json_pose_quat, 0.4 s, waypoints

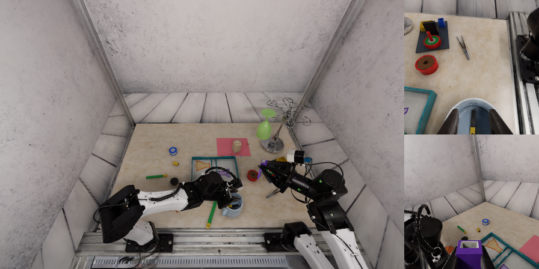R 179 -152 359, 55 83 3, 82 -54 -18, 23. L 158 -77 145, 15 -85 -50, -98 -17 1, 31. Camera -144 76 886, 67 0 -74, 0 -100 0
{"right": {"position": [0.179, -0.152, 0.359], "rotation": [0.395, -0.641, -0.271, -0.599], "gripper": 0.023}, "left": {"position": [0.158, -0.077, 0.145], "rotation": [0.323, 0.665, -0.556, 0.380], "gripper": 0.031}}

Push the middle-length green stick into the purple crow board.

{"right": {"position": [0.170, -0.127, 0.342], "rotation": [0.462, -0.672, -0.254, -0.521], "gripper": 0.000}, "left": {"position": [0.161, -0.068, 0.151], "rotation": [0.316, 0.668, -0.560, 0.374], "gripper": 0.033}}
